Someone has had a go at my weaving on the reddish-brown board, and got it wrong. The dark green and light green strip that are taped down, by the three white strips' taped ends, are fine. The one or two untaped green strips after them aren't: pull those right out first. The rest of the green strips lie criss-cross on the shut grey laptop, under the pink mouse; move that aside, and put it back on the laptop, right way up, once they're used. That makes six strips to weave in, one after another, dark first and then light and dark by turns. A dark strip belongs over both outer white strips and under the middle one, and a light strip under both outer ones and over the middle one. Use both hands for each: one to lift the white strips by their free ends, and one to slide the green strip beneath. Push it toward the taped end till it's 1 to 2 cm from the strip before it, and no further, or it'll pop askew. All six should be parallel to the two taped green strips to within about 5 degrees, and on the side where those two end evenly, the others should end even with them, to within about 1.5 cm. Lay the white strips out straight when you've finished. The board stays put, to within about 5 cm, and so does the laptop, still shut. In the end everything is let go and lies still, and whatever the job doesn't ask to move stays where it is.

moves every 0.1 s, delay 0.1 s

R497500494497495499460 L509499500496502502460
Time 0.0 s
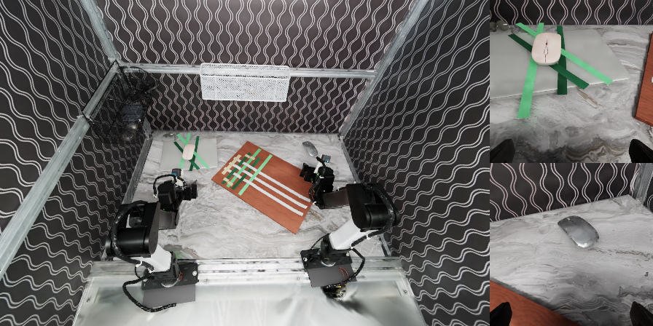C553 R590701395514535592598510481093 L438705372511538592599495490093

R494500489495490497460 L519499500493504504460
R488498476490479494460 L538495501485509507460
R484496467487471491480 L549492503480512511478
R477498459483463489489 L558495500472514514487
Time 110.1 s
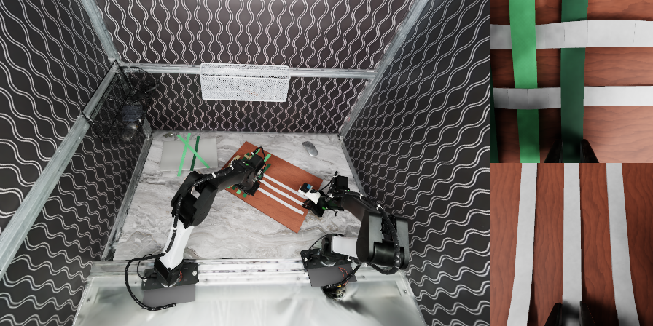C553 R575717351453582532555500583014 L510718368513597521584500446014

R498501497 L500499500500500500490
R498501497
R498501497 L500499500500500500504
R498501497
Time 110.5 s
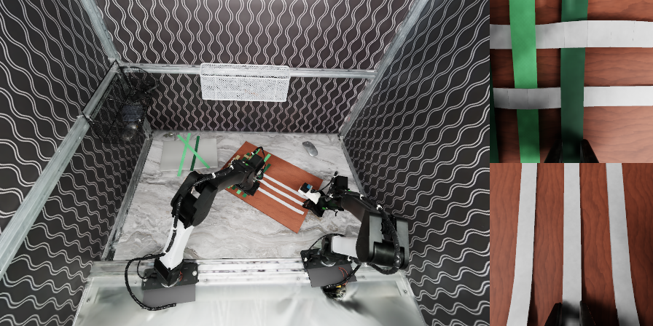C553 R575717351453582532555500583014 L510718368513597521584500446014

R499500497
R499500497 L500499500500500500490
R499500497
R499500498 L500499500500500500504
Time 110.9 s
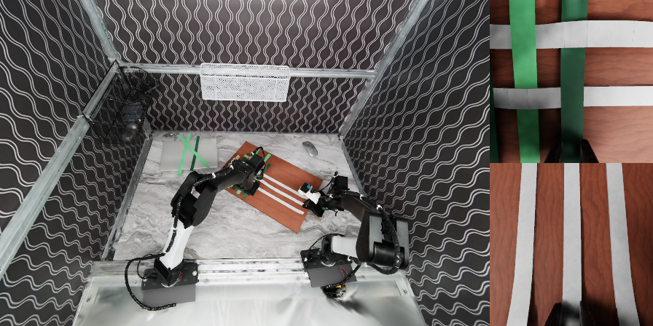C553 R575717351453582532555500583014 L510718368513597521584500446014

hold
hold
L500499500500500500490
hold
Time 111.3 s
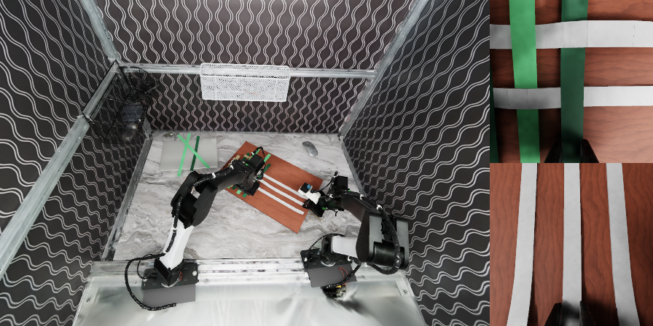C553 R575717351453582532555500583014 L510718368513597521584500446014

L500499500500500500504
hold
hold
L500499500500500500490
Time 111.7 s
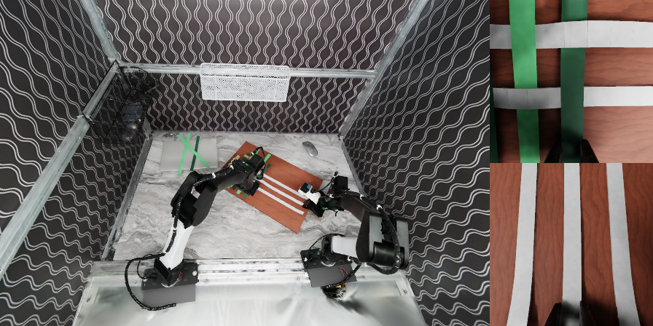C553 R575717351452582531555500583014 L510718368513597521584500446014

hold
L500499500500500500504
hold
hold
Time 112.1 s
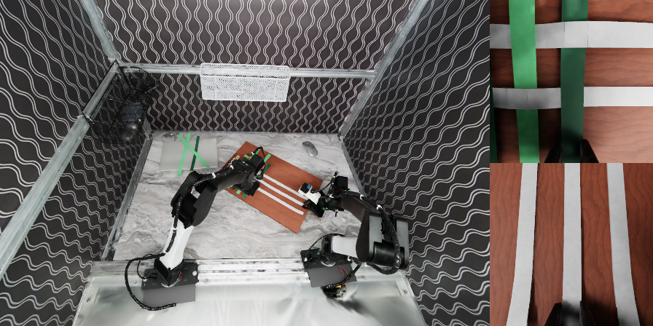C553 R575717351452582531555501583014 L510718368513597520584500446014

L501499501500500500490
hold
L501499501500500500504
hold
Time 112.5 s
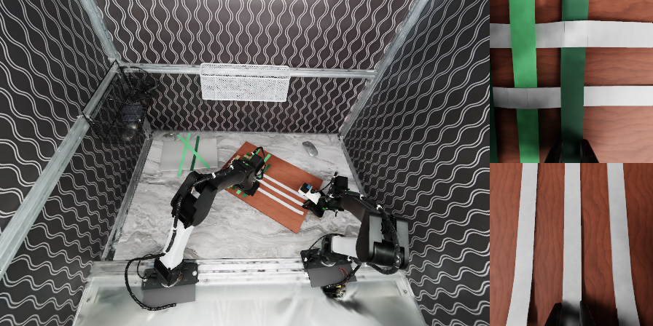C553 R574717351452582531555501583014 L510718368513597520584500446014

hold
L501501501501500500490
hold
L500501500500500500504
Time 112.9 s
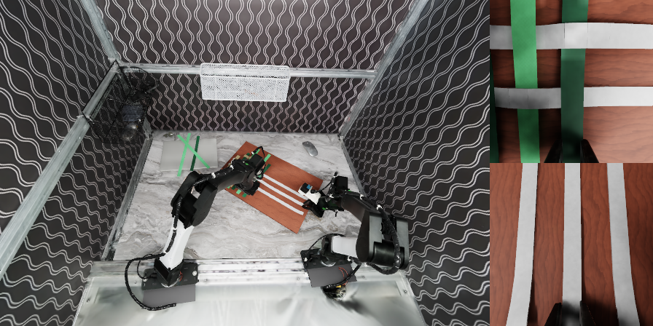C553 R574717351452582531555501583014 L510718368513597520584500446014

hold
R500500501500499499521 L500501500500500500514
R500500501500499499521 L501501500500500500510
R501500502501500499513 L500501500500500500506
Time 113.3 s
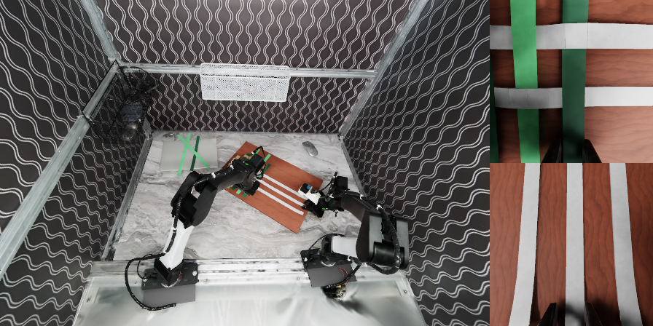C553 R574717350451582530555502584027 L510718368513597520584500446022

R503499505
R503499505
R502499505
R502499504
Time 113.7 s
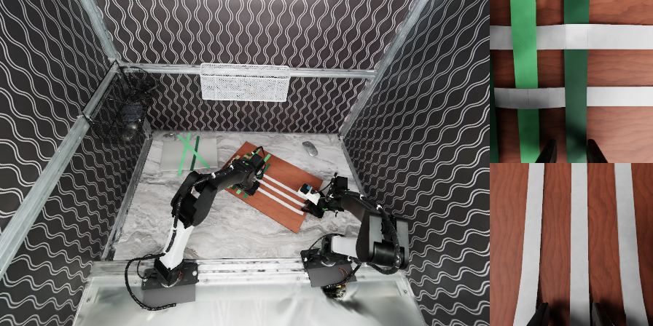C553 R574718349451582529555503584034 L510718368513597520584500446025

R502500504 L500492500
R502500502 L500482500
R502492501 L496475503500497500500
R501485500 L491470506500495500500
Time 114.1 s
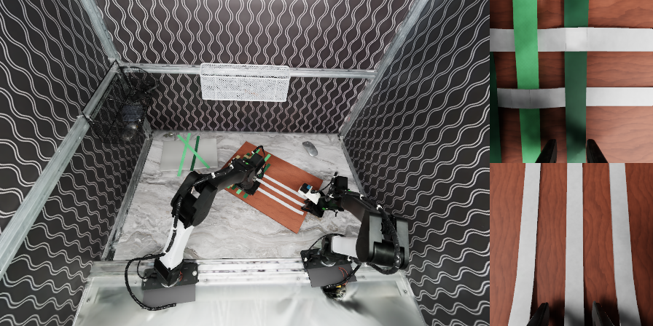C553 R574717350451582530555501584034 L511716369513597521584500446025

R498481495 L476474513500486500500
R495480492 L463477522500478500500
R488488481 L446478534501468500500
R484495474497501500500 L436476543503460500500
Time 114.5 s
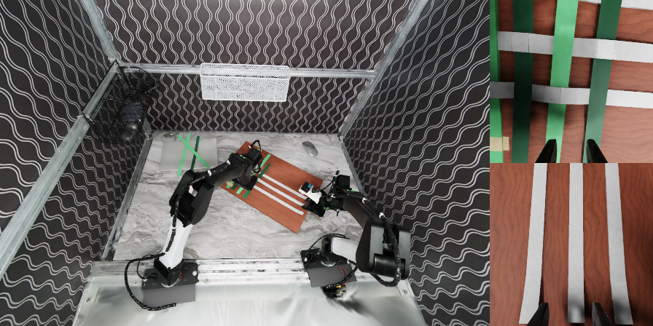C553 R573712350452581533554498584034 L505713373511597521590499457025

R486506474495502500500 L431477548504456501500
R490516477494503500500 L430480549503454501500
R496520486494503500500 L430489547502453502500
R500519493496503499500 L429502544499453503500
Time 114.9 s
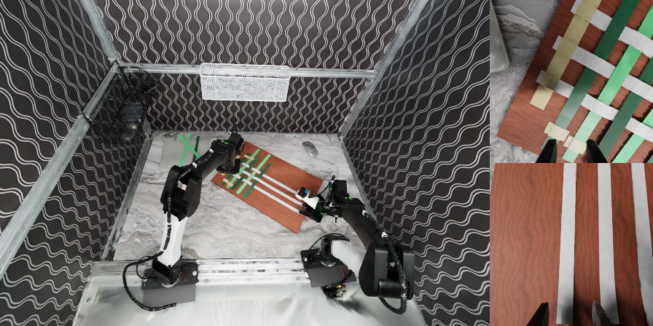C553 R569713343451581531553499585034 L485705390503596528600498498025

R502514500 L430514536497455503500
R501512502 L433517533496457503500
R501508501 L442515525497462503500
R501505501 L451511521498467503500
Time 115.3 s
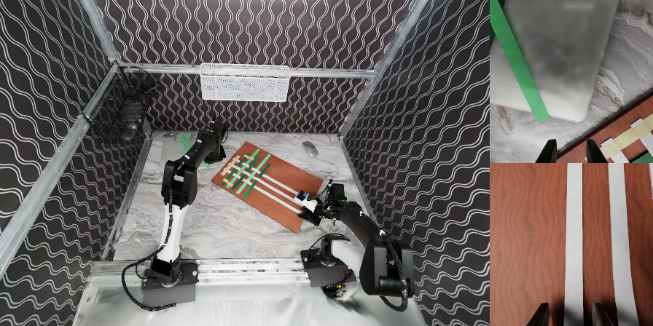C553 R569717341452582531554501584034 L464708405491596527591497541025

R501503501 L463509510497475503500
R501503500 L472507505496481503500
R501504499 L481506498496487503500
R501504498 L486505494496492503500
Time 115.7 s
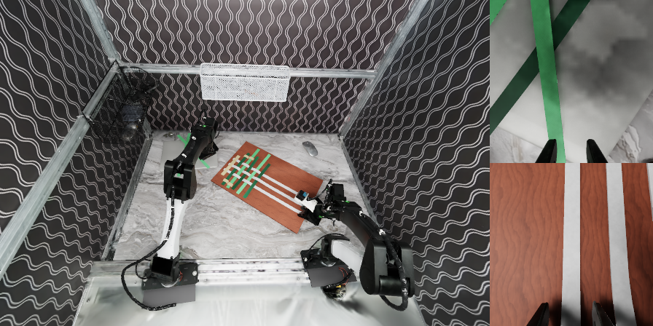C553 R569717342452582532554500584034 L455710412485596525579496562025

R500503498 L489504491496495504500
R500502498 L490503492496497504500
L490503493497497504500
L491503494497497503500
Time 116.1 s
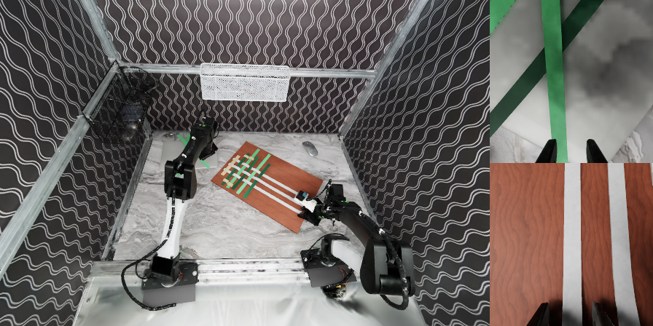C553 R569718342453582531555500583034 L454710411484596523576497564025

L492503496498498503500
L494503497498499502500
L496502498
L498502499
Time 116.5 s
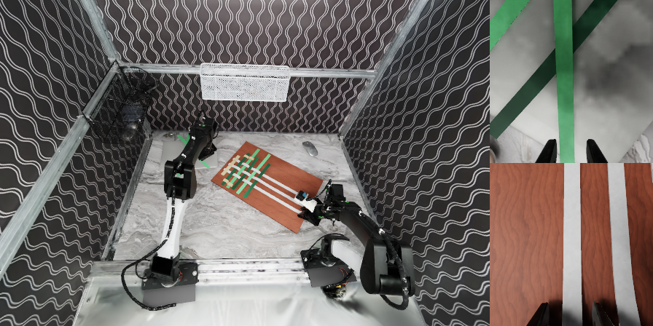C553 R569718342453583531555500583034 L452710410481596522575500566025

hold
hold
L501499502
L501499501
hold
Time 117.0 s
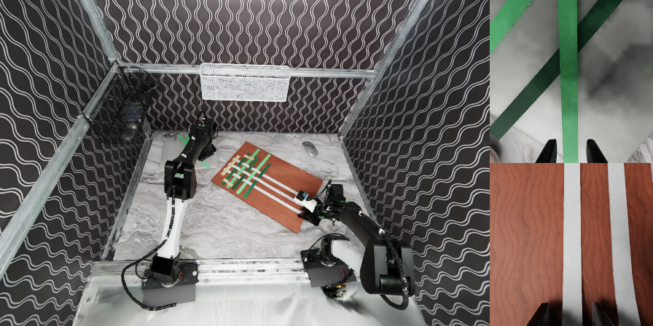C553 R569718342453583531555500583034 L452711410480596521575501566025

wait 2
L498505502501500501500
L496511503502499502500
L495515504503499502500
L494514506504499502500
L496507508505499501500
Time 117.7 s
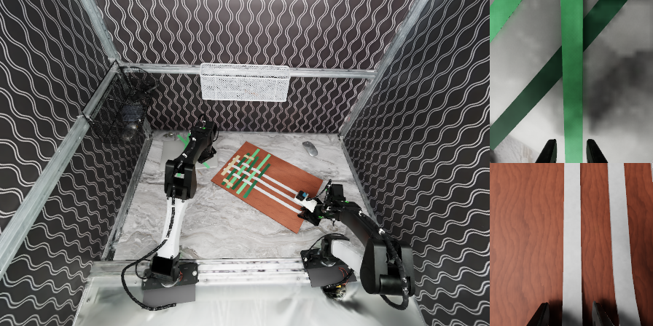C553 R569718342453583531555500583034 L451716409479596519575503566025

L497500510506499501500
L498502509506499501500
L498504509506499501500
L498504509506499501500
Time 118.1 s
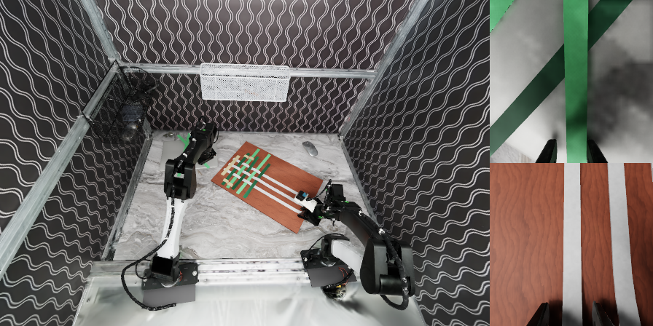C553 R569718342453583531555500583034 L451718409479596519575503566024

L498504509505499501500
L498503509505499501500
L498503509504499501500
L498503509505499501500
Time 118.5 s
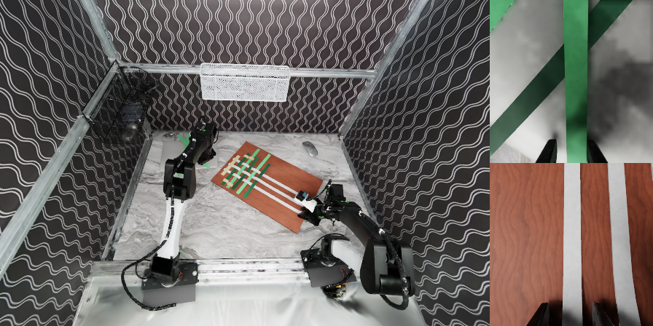C553 R569718342453583531555501583034 L451718409479596520575503566024

L498504509505499501500
L498504509505499501500
L498504509504499501500
L498503509504499501485
L498501509504499501484
L498502507503499501492
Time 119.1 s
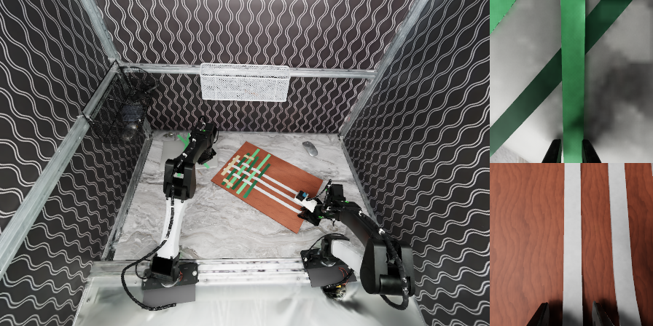C553 R569718342453583531555501583034 L450717410478595522575502567016

L498502503501500501495
L499502500500500500495
L499502499500500500495
L499502499500500500504
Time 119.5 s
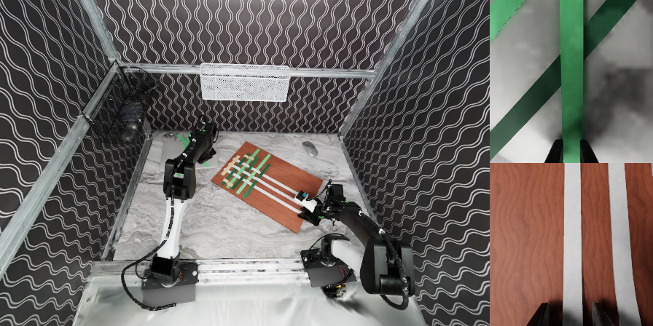C553 R569718342453583531555501583034 L450717411478594524574500567014

L500502498
L499502498
L500502498
R500500500500500500476 L500494498501500502500
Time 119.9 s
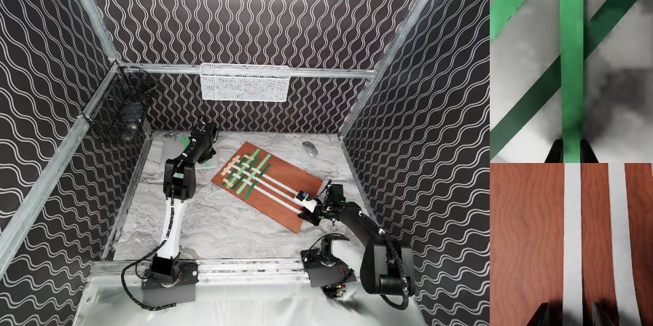C553 R569718342453583531555501583034 L450718412478594525574500567014

R500500500500500500476 L500486497503500504500
R500500500500500501487 L500471496508500507500
L500456496511500510500
L503445492514501511500
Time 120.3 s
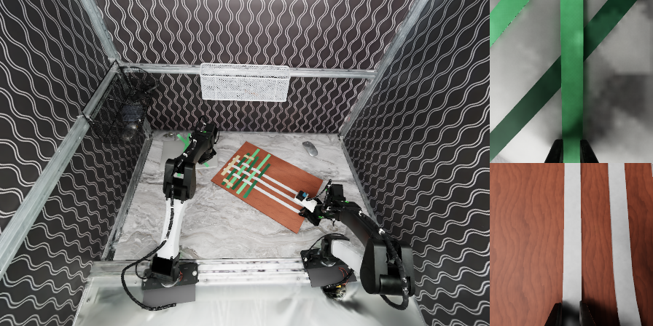C553 R569718342453583531555501583014 L449717410474593526574502567014

L507436493518501511500
R499500500500499500506 L517444482516507507500
L523455474513512503500
L528469461509517500500
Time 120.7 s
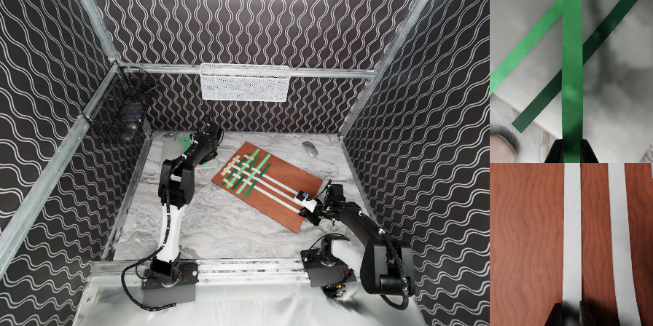C553 R569718342453583531555501583014 L451707404465587534576505564014

L533477454508521499500
L539479450508524498500
L545480449508525497500
L547480449508526495500
